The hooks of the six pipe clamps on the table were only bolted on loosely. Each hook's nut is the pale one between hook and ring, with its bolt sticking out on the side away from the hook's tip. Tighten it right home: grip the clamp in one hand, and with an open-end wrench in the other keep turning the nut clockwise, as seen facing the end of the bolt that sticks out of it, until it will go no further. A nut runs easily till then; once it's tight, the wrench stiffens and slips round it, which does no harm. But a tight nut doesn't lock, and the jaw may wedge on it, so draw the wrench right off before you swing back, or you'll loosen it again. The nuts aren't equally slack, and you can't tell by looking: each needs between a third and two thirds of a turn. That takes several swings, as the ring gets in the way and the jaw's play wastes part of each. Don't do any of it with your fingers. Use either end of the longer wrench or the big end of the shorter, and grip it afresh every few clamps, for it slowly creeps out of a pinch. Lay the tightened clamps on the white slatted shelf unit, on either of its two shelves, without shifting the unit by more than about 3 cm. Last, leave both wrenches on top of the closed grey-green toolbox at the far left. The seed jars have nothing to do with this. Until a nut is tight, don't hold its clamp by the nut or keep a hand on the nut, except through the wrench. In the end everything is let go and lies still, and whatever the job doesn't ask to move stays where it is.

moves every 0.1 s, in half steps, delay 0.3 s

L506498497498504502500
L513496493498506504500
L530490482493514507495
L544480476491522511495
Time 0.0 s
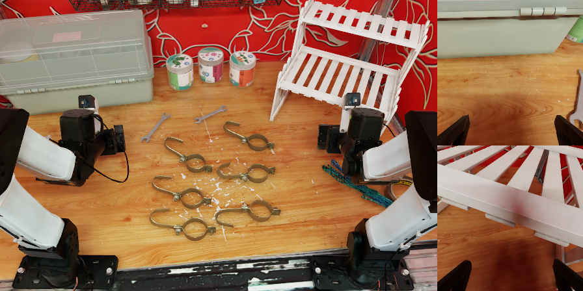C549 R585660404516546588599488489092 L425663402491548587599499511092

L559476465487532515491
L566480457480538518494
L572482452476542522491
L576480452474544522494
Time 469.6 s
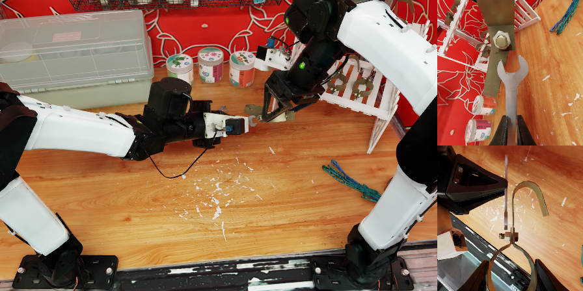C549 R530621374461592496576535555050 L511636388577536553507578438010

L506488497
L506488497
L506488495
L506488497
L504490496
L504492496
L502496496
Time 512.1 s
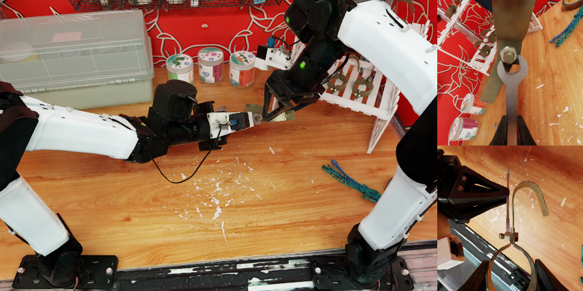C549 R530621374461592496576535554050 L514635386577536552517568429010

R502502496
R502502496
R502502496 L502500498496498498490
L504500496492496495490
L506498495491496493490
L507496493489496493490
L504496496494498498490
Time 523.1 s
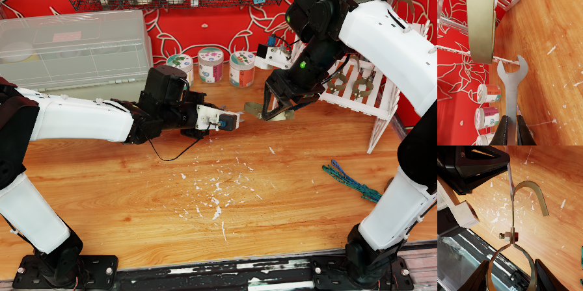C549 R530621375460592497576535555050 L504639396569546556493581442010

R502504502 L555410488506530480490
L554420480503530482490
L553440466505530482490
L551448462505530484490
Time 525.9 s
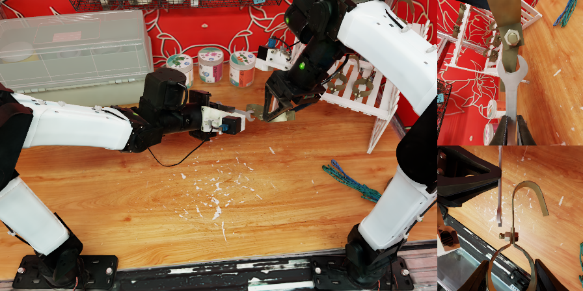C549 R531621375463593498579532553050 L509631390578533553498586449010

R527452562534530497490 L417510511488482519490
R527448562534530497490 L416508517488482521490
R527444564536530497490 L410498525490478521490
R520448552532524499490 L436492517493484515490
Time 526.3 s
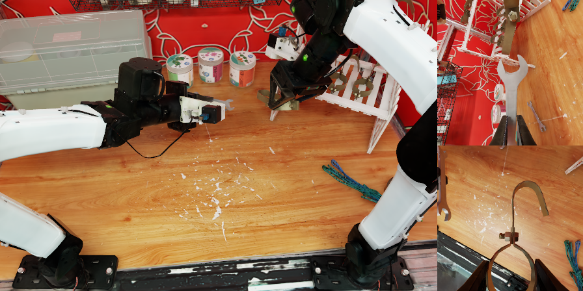C549 R535619383468594511587524544050 L497626392572535560500586449010

R522448552532524499490 L439488515495484516490
R524448554534526499490 L432490517493484517490
R527442560538530497490 L414484525492478519490
R522446552534524499490 L432486517495484516490
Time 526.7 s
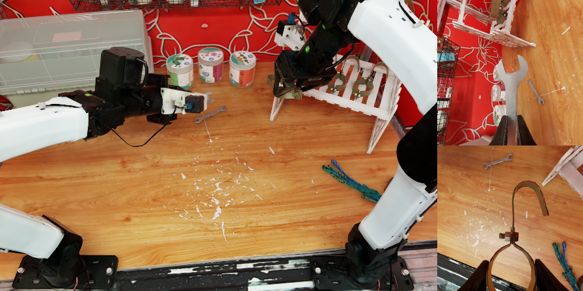C549 R538617389474594523592517535050 L485624396563543565499584446010

R524440554536526499490 L435486513495484516490
R525438556538528499490 L431490512491484515490
R529434563540530497490 L414484521491478517490
R524438552536524499490 L435486515495484514490
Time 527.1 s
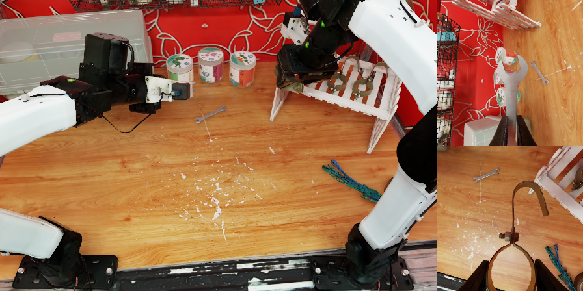C549 R541615394479593532595512528050 L475621400554547570500583444010

R526436554536526499490 L437490511493484515490
R527436558538528499490 L433494513491484517490
R531434565540532497490 L416484521491478517490
R525440556536526499490 L436490517493484513490
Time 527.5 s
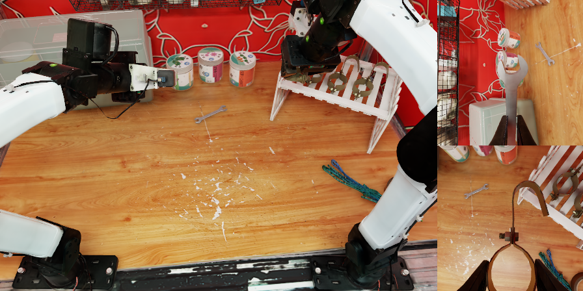C549 R544612400487589543598506518050 L464618404543552574500582442010

R525440558536526499490 L437502515489484515490
R527442562536528497490 L432508517487484517490
R530438569539532495490 L416498523486478519490
R525444560534526497490 L436498517491484515490
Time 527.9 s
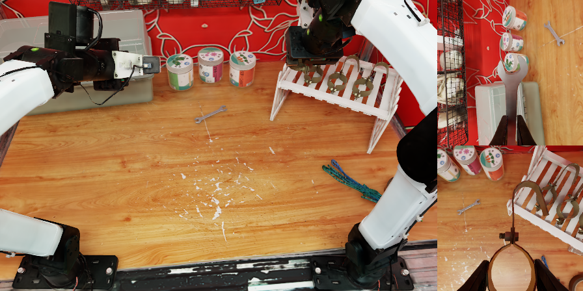C549 R547608405494585552600502508050 L453612407532554578501582442010

R525444560534528497490 L439498515489484515490
R527442560536528497490 L432502517487484515490
R531436567538532497490 L416496523487478517490
R525442556534526499490 L435502515489484513490
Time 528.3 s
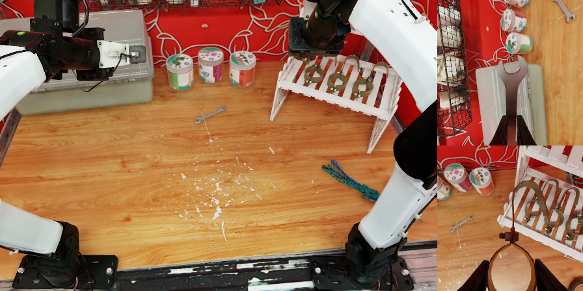C549 R550606410503580560600499497050 L443610411521558579502580441010

R529440561536528497490 L438502519489484513490
R535438565538530497490 L438504527489484513490
R537436567538532497490 L433502535489484513490
R544440580538532497490 L440508549489486513490
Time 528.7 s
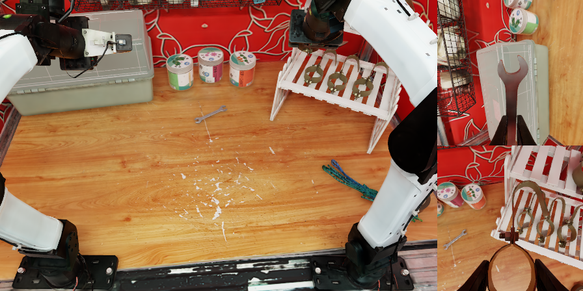C549 R552603416511574566599496487050 L432607414509561579503579439010

R549442588536530497490 L451512560489488511490
R544446578534526497490 L466516553491492507490
R545454582530522496490 L475522558492494505490
R545458584528518498490 L483522563494498503490
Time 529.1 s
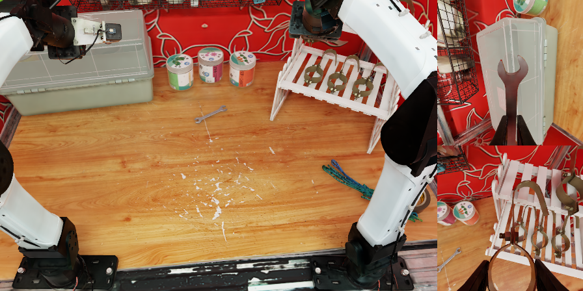C549 R556601424521568571597495476050 L423604421500563578503578437010

R545456586528516498490 L486518569
R549460588528514498490 L486524575
R547462590526514496490 L487524581
R541460584526512496490 L488518575
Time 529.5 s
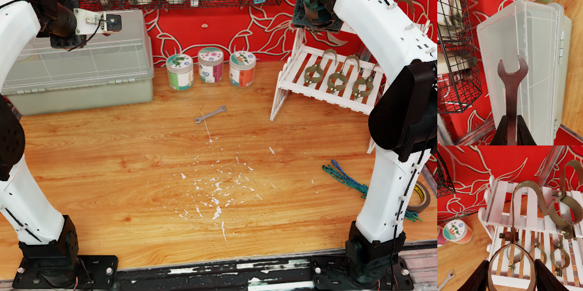C549 R561601435528563572594496467050 L420606431497564577503577436010

R538462577526510496490 L490522575
R535468565524510496490 L490524571
R529464557522508496490 L489526565
R524466544522508498490 L490536553492498501490
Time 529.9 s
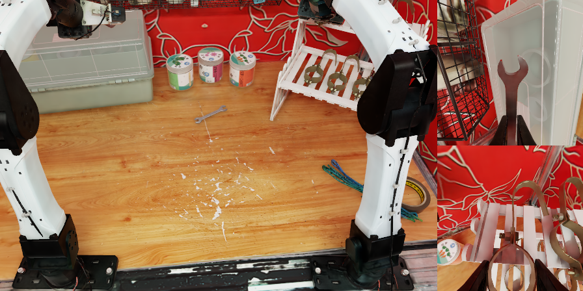C549 R567602447532560573593496462050 L419608444496564577503577436010

R519468532520506498490 L491542541490498501490
R516472523518506497490 L491540533492498501490
R514482521516506497490 L492542521492500499490
R515488517514506497490 L493544513492500499490
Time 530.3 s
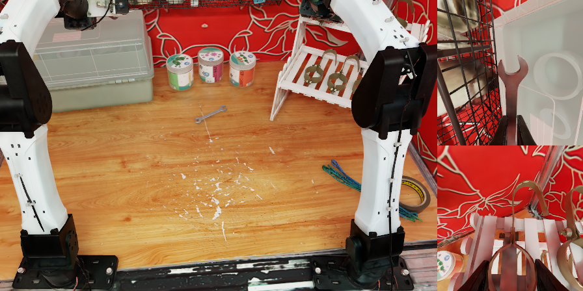C549 R570604453534558574592497460050 L419608455496563578503578437010

R515490515514506497490 L493542509494500500490
R515490511512504497490 L493536509
R514494505508504497490 L493542509
R512496503506504497490 L493548507494500500490
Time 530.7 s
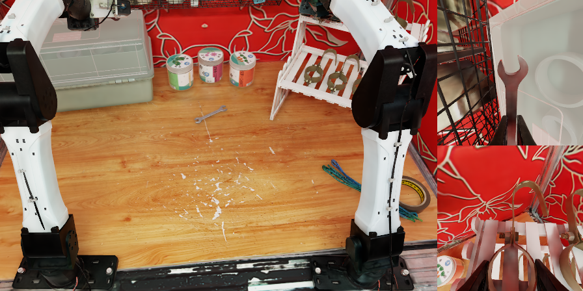C549 R570604455535555576591498460050 L419611458496564577503577436010

R512498503 L494552505494500500490
R512498503 L494548505494500500490
R512498501 L494536505
R512498501 L494524505
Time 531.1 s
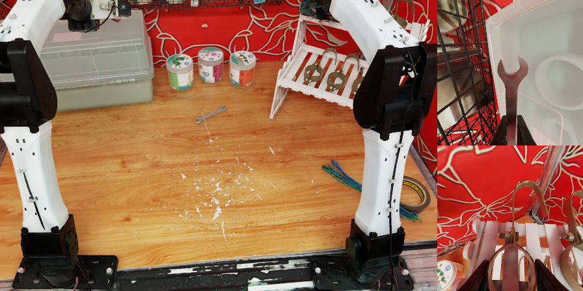C549 R570604456535552578591500459050 L419613459496564577503577436010

R512498501 L494524503
R512498501500502498514 L494524503
R510500499500502498512 L494524502
R510500499500502498510 L494520502
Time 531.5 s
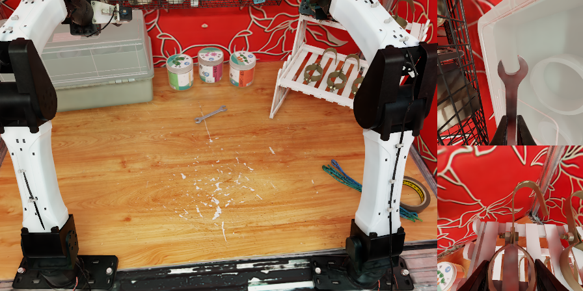C549 R571603456536552578591500459050 L419616459496564576503577436010

R504492500 L496516502
R498484500 L500512502
R498484500 L502510502
R498484500 L502510502
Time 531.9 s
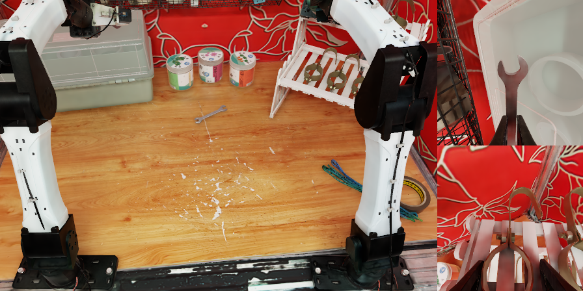C549 R572605456537552577591498458061 L418617459496565576503576435010

R498486500 L502508500
R498486500 L502506500
R498486500
R498486500
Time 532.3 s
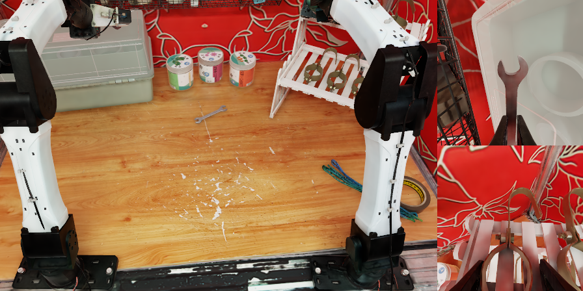C549 R572605456537552577591498458061 L418618459496565576503576435010

R500486500
R500486500
R500488500
R500490500
R500492500
R500492500
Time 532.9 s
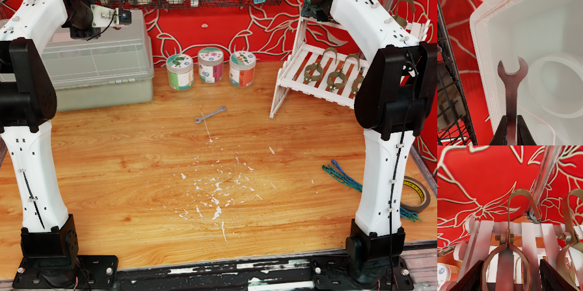C549 R572605456537552577591498458061 L418618459496565576503576435010

R500492500
R500494500
R500496500
hold
hold
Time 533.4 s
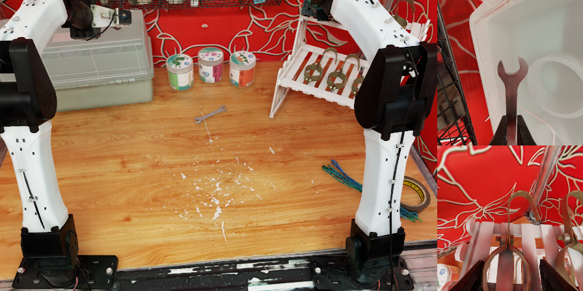C549 R572604456537551577590498457061 L418619459496565576503576435010

hold
hold
R498496498 L500500500500500500516
R496490496 L500500500500500500516
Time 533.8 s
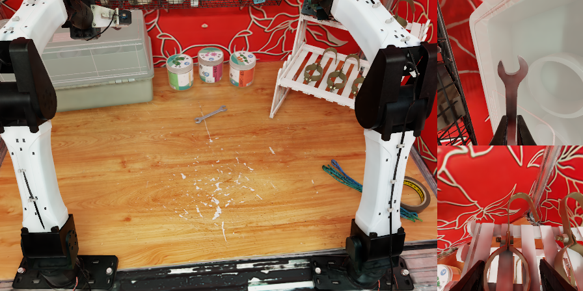C549 R572603456537551578591499457061 L418619459496565576503576435010

R490480481 L500500500500500500514
R485476467
R475482442
R462488425
R466502427492500499500
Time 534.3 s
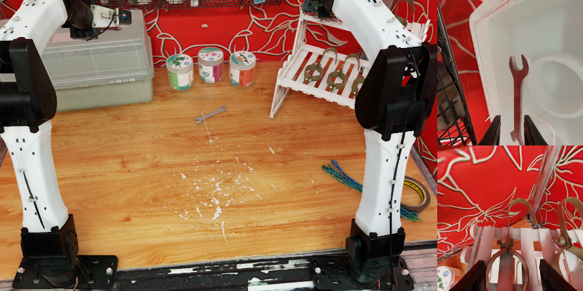C549 R572600456537549579590500457061 L418619459496565576503576435025

R466518425490502499500 L500496498
R468532425488504499500 L500494496
R473544438486504497500 L500492494
R478538452488504497500 L501484484
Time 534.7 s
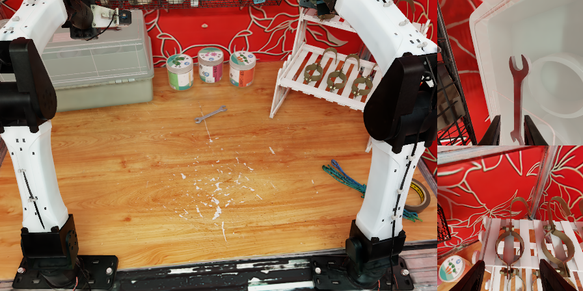C549 R567593447535547581591501459061 L418619459496565576503576435025

R487534463490504497500 L502474474
R494536473488504497500 L502464448
R497538484488504497500 L504452422
R499536492488502497500 L506450400502500500507
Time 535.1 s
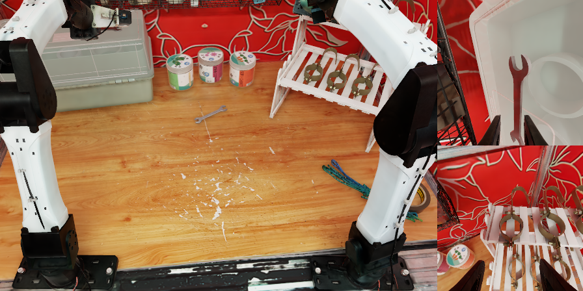C549 R562592437535548581591502459061 L418619459496566575503575434025

R498536494488502495500 L504448396504500500507
R498536494488502495500 L506454406
R498536494488502495500 L505460410506500500505
R498532496490500497500 L505468412506500500505
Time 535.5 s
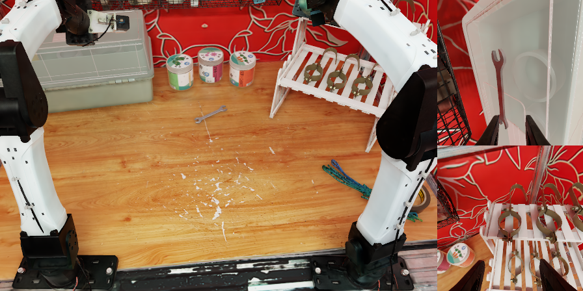C549 R562592435536548580591502458061 L418617448496568574503574433030

R496526498492500497500 L505470410506498500500
R498516500 L515474413504498496500
R498508502 L525480416504496494500
R498506504 L521486440502496494500
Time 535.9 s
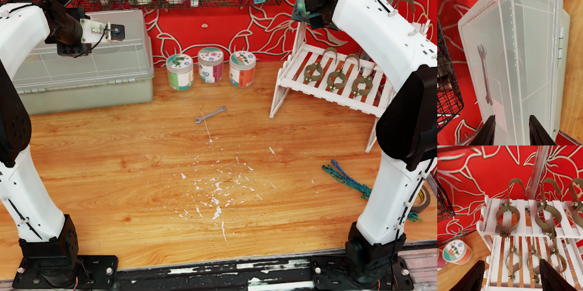C549 R562595434537550578591500458061 L419615433496568573503573432036

R500506504 L539506459497494488500
R500506504 L552522476492492481500
R500506504 L548530480488492481500
R500504504 L551534488486490479500
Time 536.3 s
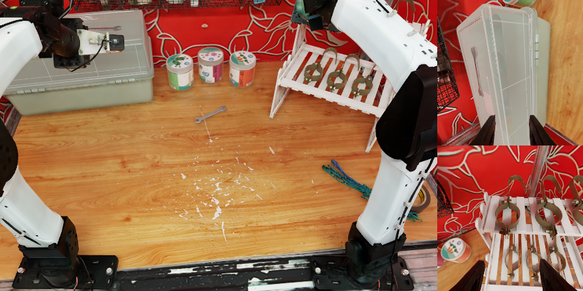C549 R562596433537551578591499458061 L422614422498568574505574432036

R500506504 L552540496484488477500
R500504502 L564556503480488474500
L572562504476488472500
L572558506478488470500
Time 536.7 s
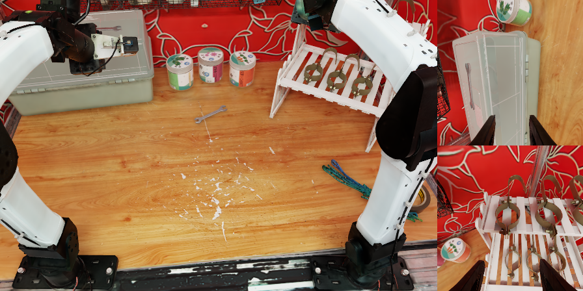C549 R562596433537551578591499458061 L432618421504570571512570430036

L570550508479486468500
L571544510481488468500
L575540512483488466500
L579534516485488467500
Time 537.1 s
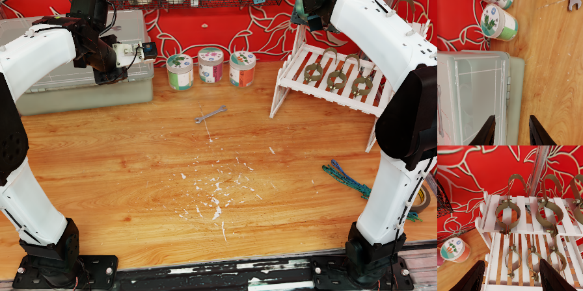C549 R562597434537551578591498458061 L443629422510578562523559423036

L581528521487488465500
L582526525489488465500
L582526525489490465500
L582526525487490465500
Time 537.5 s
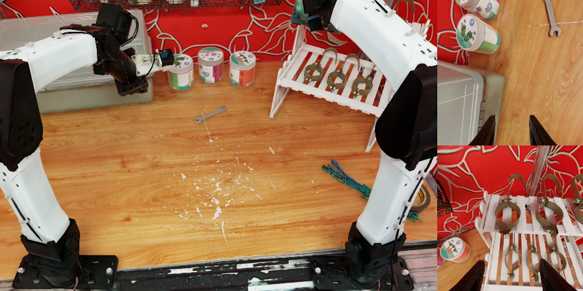C549 R562597434537551578591498458061 L454640423519583553534545417036

L584526525487490465500
L584526525487490467500
L586528525487490467500
L584528525487490467500
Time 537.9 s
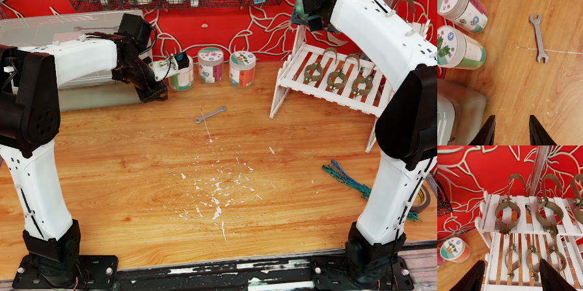C549 R562597434537551578591498458061 L465649425529584546543532415036

L578524524489490467500
L560510521492492473500
L555502521494494477500
L549496520496496480500
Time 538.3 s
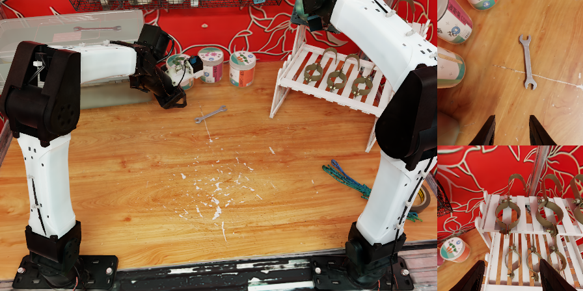C549 R562597434537551578591498458061 L477657427538583540550518415036

L547498520497496482500
L541504513495498484500
L535502513497498488500
L531496513499498488500
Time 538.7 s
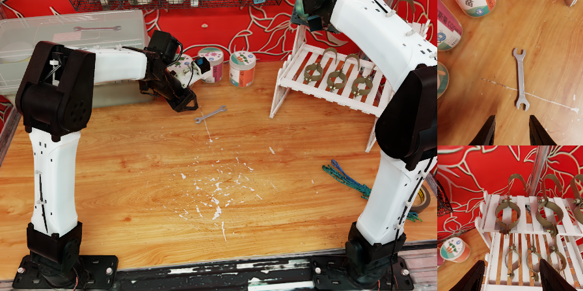C549 R562597434537551578591498458061 L484661429545581537554508416036

L529494512499498490500
L527492512499498490500
L527496512499500490500
L525498510499500492500
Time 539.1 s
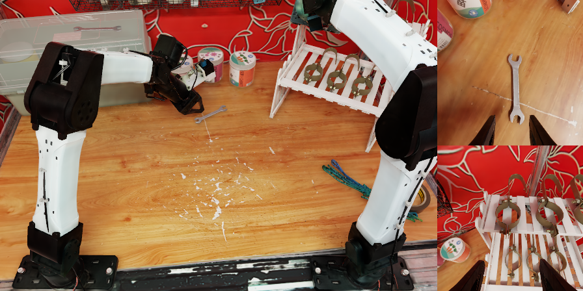C549 R562597434537551578591498458061 L488664429548580536556503417036

L521494510500500494500
L517490509
L513486509
L511486509
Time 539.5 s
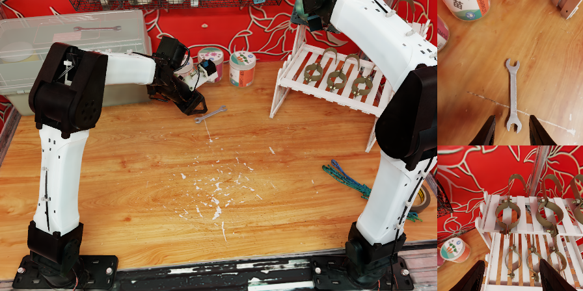C549 R562597434537551578591498458061 L490665430550579535557500418036

L511486509
L509490507
L506496502
hold
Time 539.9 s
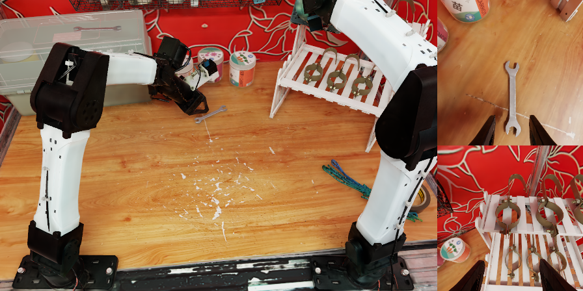C549 R562597434537551578591498458061 L491665430551579535557500418036

hold
hold
hold
hold
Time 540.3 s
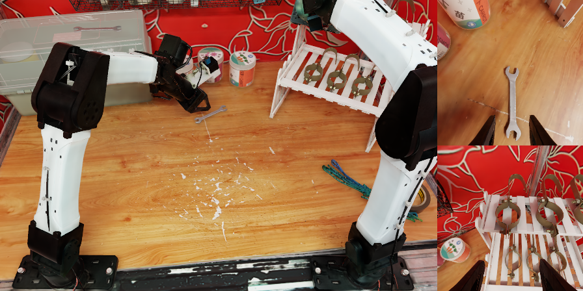C549 R562597434537551578591498458061 L492664431552578535556500417036

L506508502
L511516507
L517528511498498500500
L519532512
L517530513500496500500
L513518513
L507512513504496500500
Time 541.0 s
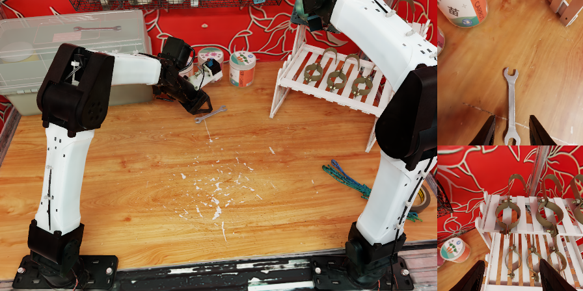C549 R562597434537551578591498458061 L494667432552578534556499417036

L503510512506496500500
L499512512506496500500
L497520508504496502500
L496520504
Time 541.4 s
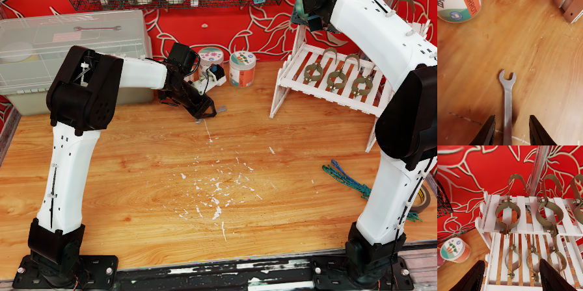C549 R562597434537551578591498458061 L497671432552578533556497418036

L494524502
L492524499
L492522499
L490520497
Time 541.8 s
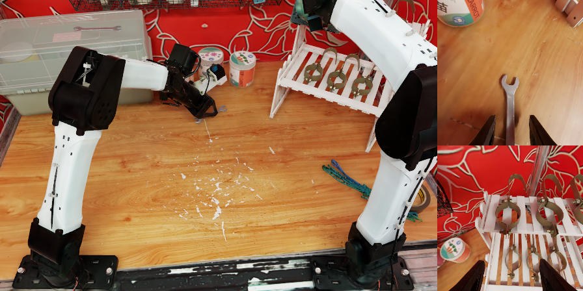C549 R562597434537551578591498458061 L497671433553577535557498418036

L490518497
L490518495
L490518495
L488518495
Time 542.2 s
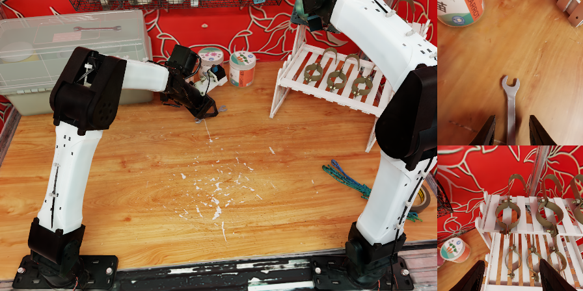C549 R562597434537551578591498458061 L498672434553577535557498418036

L490518495
L492514495
L496506498
hold
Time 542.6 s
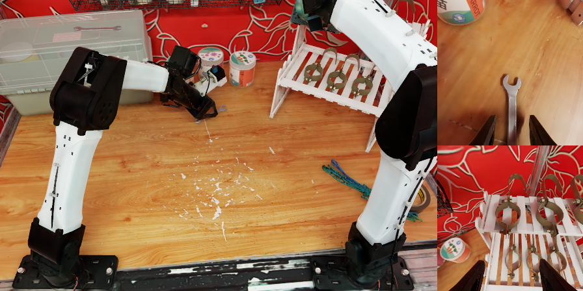C549 R562597434537551578591498458061 L497673434552577536557499418036

hold
hold
hold
L500500500
